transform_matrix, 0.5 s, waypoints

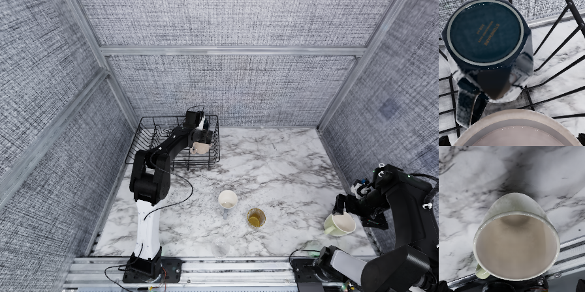R 144 -400 148, -1 1 -100, -41 -91 0, 95. L 576 159 120, 67 -17 -72, -24 -97 0, 95. Camera -61 65 795, 64 0 -77, 0 -100 0
right matrix: 0.914 -0.406 -0.010 0.144 -0.406 -0.914 0.009 -0.400 -0.013 -0.004 -1.000 0.148; gripper: 0.095
left matrix: 0.700 -0.241 0.672 0.576 -0.174 -0.970 -0.167 0.159 0.692 0.000 -0.722 0.120; gripper: 0.095

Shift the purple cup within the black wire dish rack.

right matrix: 0.913 -0.407 -0.008 0.144 -0.407 -0.913 0.011 -0.399 -0.012 -0.006 -1.000 0.148
left matrix: 0.718 -0.092 0.690 0.537 -0.078 -0.996 -0.051 0.162 0.692 -0.017 -0.722 0.157; gripper: 0.092
